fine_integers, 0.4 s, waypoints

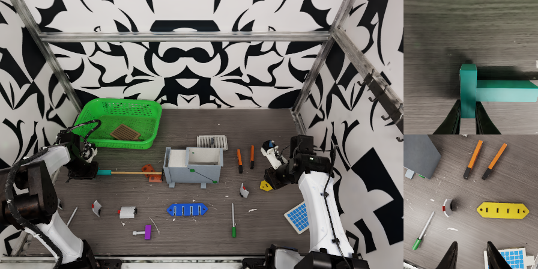R 261 -307 175, 38 17 -91, 42 -91 0, 32. L 342 387 24, 16 -2 -99, -3 -100 1, 15. Camera -108 -57 884, 62 -1 -79, -1 -100 1
26052,-30728,17475,-29133,-6425,-6329,3183,34198,38720,2359,31138,-444,2524,1486

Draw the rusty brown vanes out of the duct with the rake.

26118,-30702,17558,-29114,-6439,-6409,3184,35346,42374,4392,31308,-831,3002,0
